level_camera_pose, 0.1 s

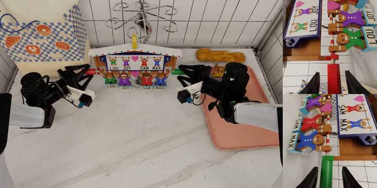R 145 558 463, -74 18 64, -1 -97 25, 43. L -185 568 474, 73 2 68, 0 100 -3, 43. Camera 714, 1 83 56, 100 -1 0
R536640366426518564499403525043 L454642368573502568500600497043

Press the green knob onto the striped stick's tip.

R539640367429519568500403526044 L453642369572502569501600495044
